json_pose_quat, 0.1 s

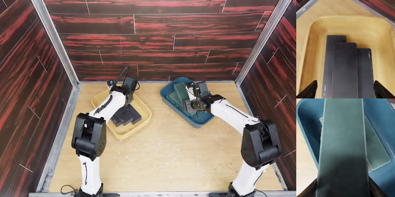R 451 -166 129, 58 11 -81, 24 -97 4, 68. L 471 238 140, 50 40 -77, 62 -78 0, 86. Camera -123 70 896, 63 0 -78, -1 -100 0
{"right": {"position": [0.451, -0.166, 0.129], "rotation": [0.018, -0.944, -0.120, -0.308], "gripper": 0.068}, "left": {"position": [0.471, 0.238, 0.140], "rotation": [0.111, -0.888, -0.310, -0.322], "gripper": 0.086}}

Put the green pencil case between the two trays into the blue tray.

{"right": {"position": [0.473, -0.186, 0.137], "rotation": [0.073, -0.917, -0.210, -0.330], "gripper": 0.056}, "left": {"rotation": [0.111, -0.888, -0.310, -0.321]}}
